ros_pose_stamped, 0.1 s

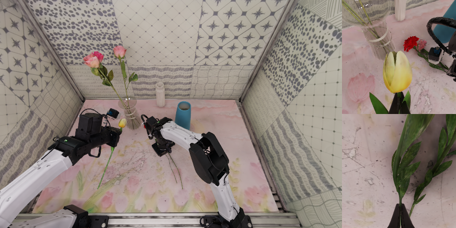R 313 -28 36, 0 -1 -100, 59 -81 1, 4. L 336 177 200, 67 -30 -68, -41 -91 0, 2. Camera -46 -60 800, 63 0 -77, 0 -100 1
right_pose: {position: {x: 0.3127, y: -0.0278, z: 0.0361}, orientation: {x: 0.951, y: 0.309, z: -0.002, w: 0.005}}
right_gripper: {position: 0.0035}
left_pose: {position: {x: 0.3361, y: 0.1765, z: 0.2003}, orientation: {x: 0.896, y: -0.191, z: 0.392, w: 0.085}}
left_gripper: {position: 0.0024}

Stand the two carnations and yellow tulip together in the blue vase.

right_pose: {position: {x: 0.3127, y: -0.0278, z: 0.0174}, orientation: {x: 0.952, y: 0.306, z: -0.001, w: 0.003}}
right_gripper: {position: 0.0000}
left_pose: {position: {x: 0.3361, y: 0.1765, z: 0.2001}, orientation: {x: 0.896, y: -0.191, z: 0.392, w: 0.085}}
left_gripper: {position: 0.0000}
